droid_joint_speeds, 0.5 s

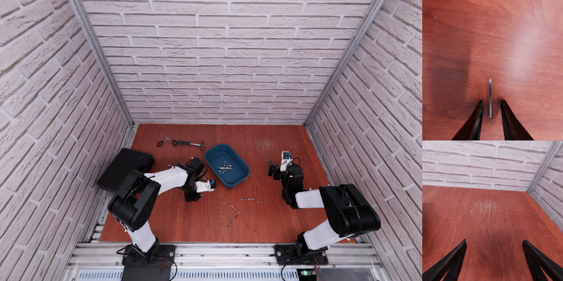R joints 6 90 20 50 10 -2, 386 -297 91, 93 -9 -36, -5 -99 10, 89. L joints -31 98 53 -39 5 47, 245 137 14, 2 -13 -99, -98 -21 1, 27. Camera -115 71 882, 64 -1 -77, -1 -100 1

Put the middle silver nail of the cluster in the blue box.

[0.00, 0.00, 0.00, 0.00, 0.00, 0.00, 0.00, 0.00, 0.02, 0.02, -0.01, 0.00, 0.01, 1.00]
